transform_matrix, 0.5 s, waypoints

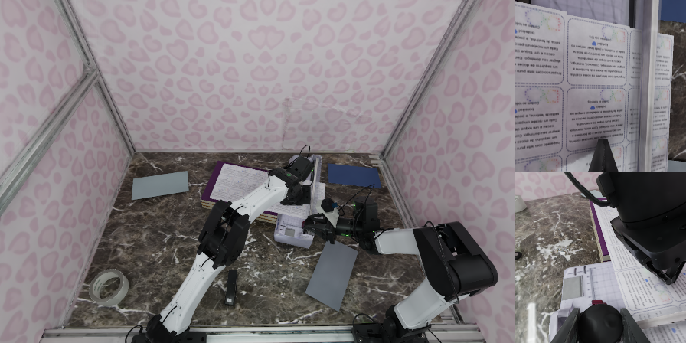R 329 -121 99, 38 85 -36, 91 -42 -4, 38. L 433 -108 76, 29 -39 -88, -25 -91 32, 0. Camera -112 101 889, 65 -5 -76, -5 -100 3
right matrix: 0.188 0.907 0.377 0.329 0.312 -0.419 0.853 -0.121 0.931 -0.043 -0.362 0.099; gripper: 0.038
left matrix: 0.922 -0.253 0.293 0.433 -0.128 -0.914 -0.385 -0.108 0.365 0.317 -0.875 0.076; gripper: 0.000

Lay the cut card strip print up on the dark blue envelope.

right matrix: 0.216 0.910 0.355 0.316 0.297 -0.407 0.864 -0.132 0.930 -0.082 -0.359 0.109; gripper: 0.060
left matrix: 0.933 -0.242 0.266 0.419 -0.139 -0.925 -0.354 -0.094 0.332 0.293 -0.897 0.054
